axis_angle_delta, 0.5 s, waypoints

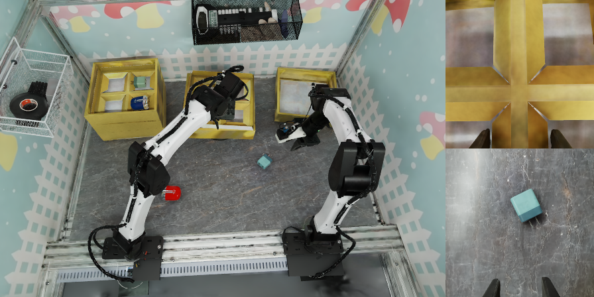R 320 -254 135, -11 40 -91, 96 28 0, 28. L 434 0 191, 52 -3 -85, -9 -100 -2, 45. Camera -121 2 979, 45 -1 -89, -2 -100 0

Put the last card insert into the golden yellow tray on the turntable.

right position: 0.0 0.0 0.0; rotation: 0.56 0.06 -0.82 0.1; gripper: 2.8
left position: 0.9 0.2 0.7; rotation: -0.52 -0.79 0.32 2.5; gripper: 4.3
